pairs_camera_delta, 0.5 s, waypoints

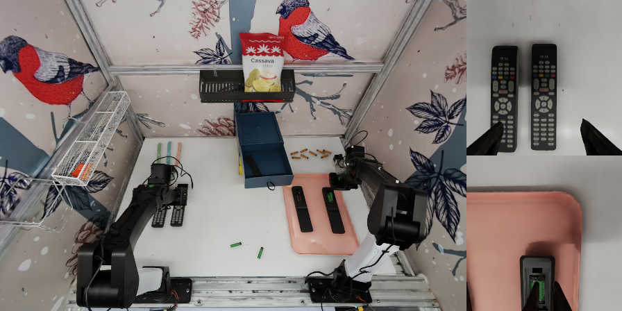R 443 135 940, 1 40 92, 100 3 -3, 16. L -238 167 866, 0 23 97, 100 0 0, 80. Camera 880, -1 -64 -77

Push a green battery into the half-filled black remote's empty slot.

R: position x=-5 y=+23 z=-3 rotation rx=-17.0 ry=+0.0 rz=+0.4 grip=-1 | L: position x=+0 y=+0 z=+0 rotation rx=+0.0 ry=+0.1 rz=+0.0 grip=-1
